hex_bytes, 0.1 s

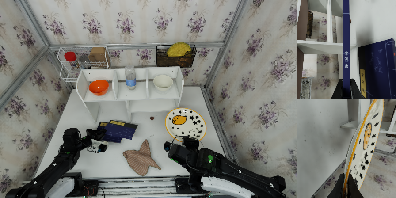R 189 675 315, 12 54 83, 6 -84 54, 4. L -261 752 400, 66 34 67, -9 92 -38, 9. Camera 876, 0 75 66, 100 1 0

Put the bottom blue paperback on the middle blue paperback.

8988077F07F68817ACFFF7708417C77F878C7D9FFF
